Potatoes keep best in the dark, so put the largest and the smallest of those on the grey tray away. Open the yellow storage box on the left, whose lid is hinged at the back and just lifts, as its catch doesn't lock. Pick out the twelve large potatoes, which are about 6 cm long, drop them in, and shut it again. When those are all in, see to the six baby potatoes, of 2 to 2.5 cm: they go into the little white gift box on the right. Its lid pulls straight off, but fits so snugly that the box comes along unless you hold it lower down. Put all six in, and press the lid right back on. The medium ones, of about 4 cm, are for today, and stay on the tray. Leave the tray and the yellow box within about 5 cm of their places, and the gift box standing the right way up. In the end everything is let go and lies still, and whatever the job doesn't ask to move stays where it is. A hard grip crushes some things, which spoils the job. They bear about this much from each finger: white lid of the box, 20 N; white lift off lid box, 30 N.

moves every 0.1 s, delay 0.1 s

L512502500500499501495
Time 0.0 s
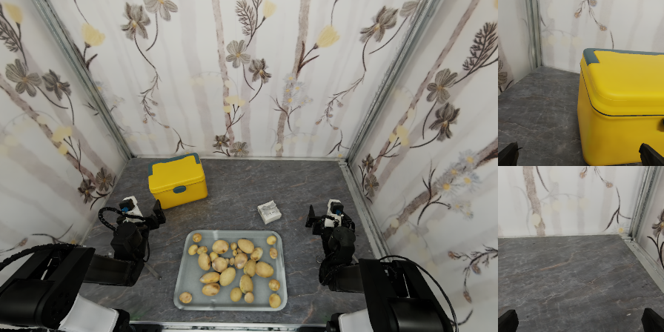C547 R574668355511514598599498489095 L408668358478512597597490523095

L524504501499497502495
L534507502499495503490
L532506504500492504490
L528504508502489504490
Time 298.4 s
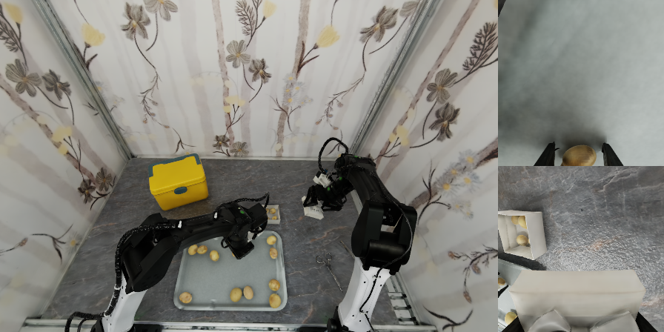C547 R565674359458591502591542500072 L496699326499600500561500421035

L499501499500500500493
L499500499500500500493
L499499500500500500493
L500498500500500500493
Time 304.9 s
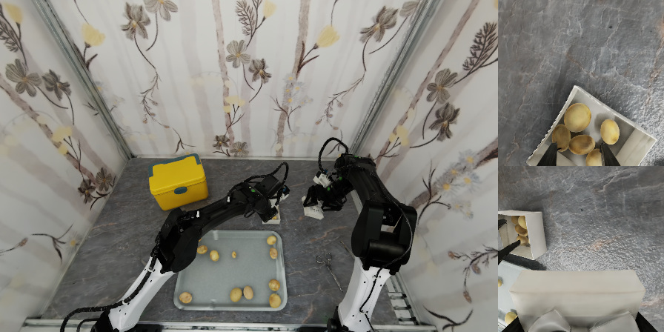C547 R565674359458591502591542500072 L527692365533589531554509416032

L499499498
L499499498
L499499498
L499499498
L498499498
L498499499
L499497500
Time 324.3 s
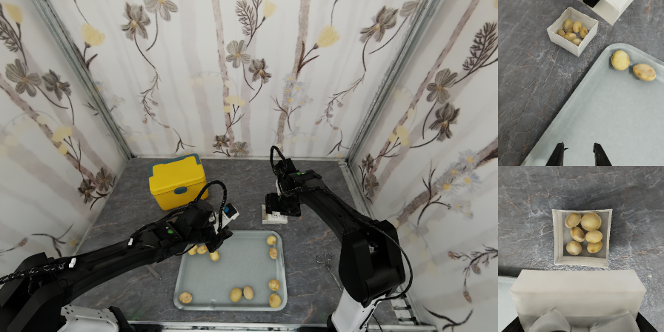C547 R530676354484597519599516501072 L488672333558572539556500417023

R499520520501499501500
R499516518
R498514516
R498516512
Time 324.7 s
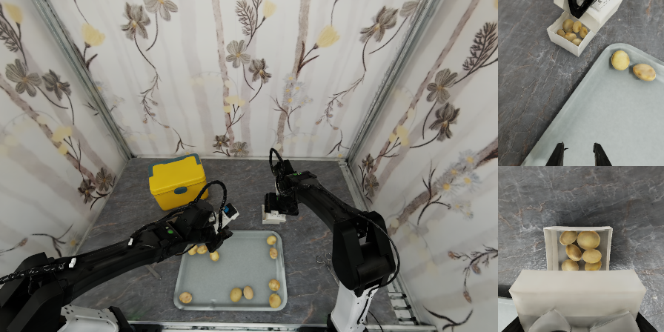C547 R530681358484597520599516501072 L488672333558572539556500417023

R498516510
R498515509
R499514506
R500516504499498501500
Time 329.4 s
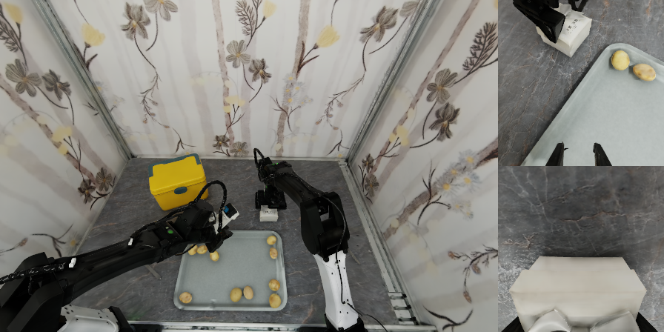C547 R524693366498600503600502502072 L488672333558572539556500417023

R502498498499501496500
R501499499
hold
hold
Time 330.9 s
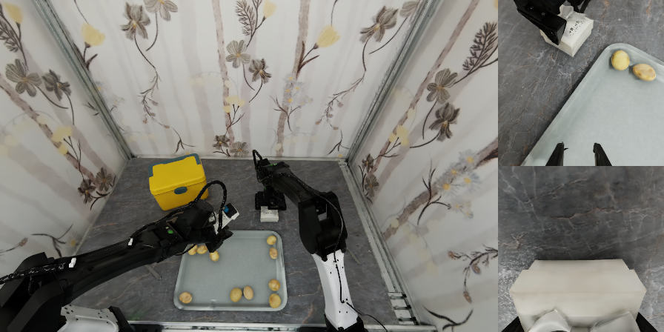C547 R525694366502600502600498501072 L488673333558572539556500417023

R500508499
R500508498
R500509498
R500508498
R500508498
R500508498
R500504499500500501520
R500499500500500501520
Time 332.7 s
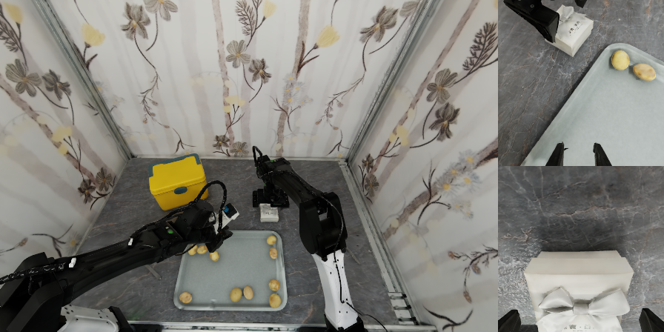C547 R525689365502600501600498501091 L488673333558572539556500417023

R521444469
R521453471
R514472482
R508486488
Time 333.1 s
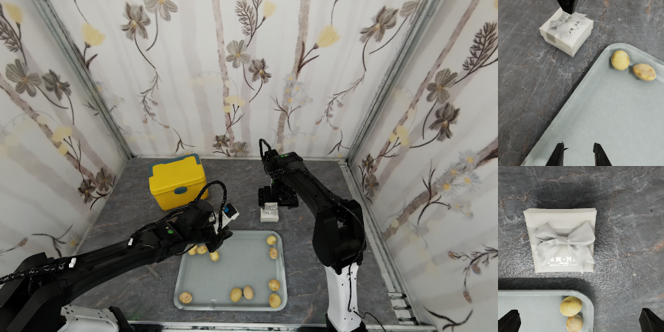C547 R530674358502600503600498500091 L488673333558572539556500417023

R505492493
R504492495
R503491495
R503491496
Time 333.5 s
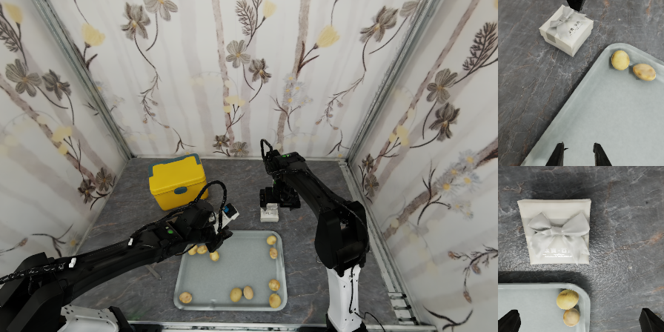C547 R531674356502600502600498500091 L488673333558572539556500417023

R503490497
R502490498
R500493499
R499498499
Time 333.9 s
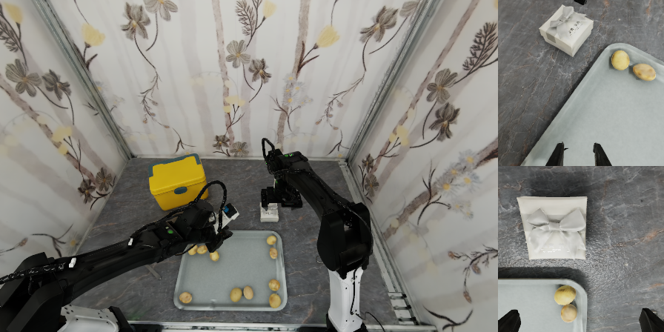C547 R532672355502600503600498501091 L488673333558572539556500417023

R499502500
R499502500
R499502500
R499502500
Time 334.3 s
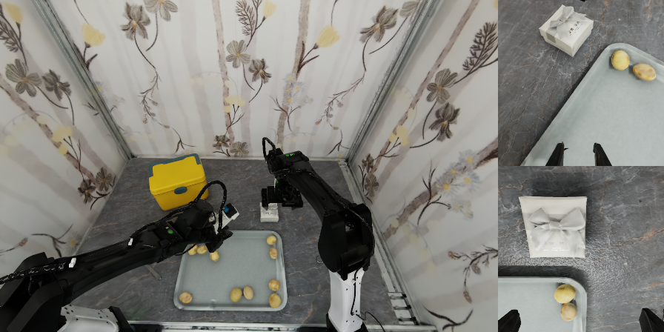C547 R532671355501600503600499501091 L488673333558572539556500417023

R499502500
R499502500
R499502500
hold
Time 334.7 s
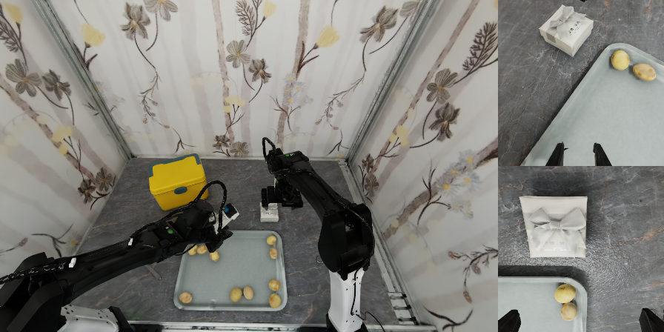C547 R532671355501600503600499501091 L488673333558572539556500417023

hold
hold
hold
hold
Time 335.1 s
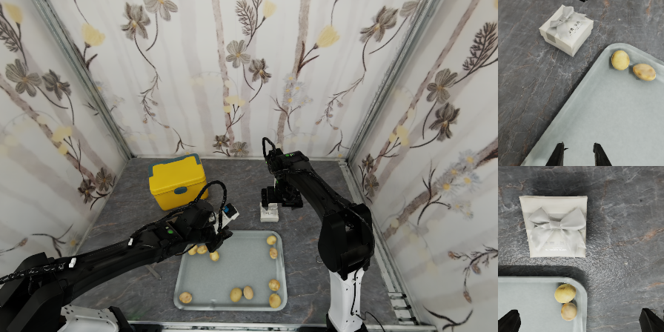C547 R532671355501600503600499501091 L488673333558572539556500417023

hold
hold
hold
hold
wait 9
done
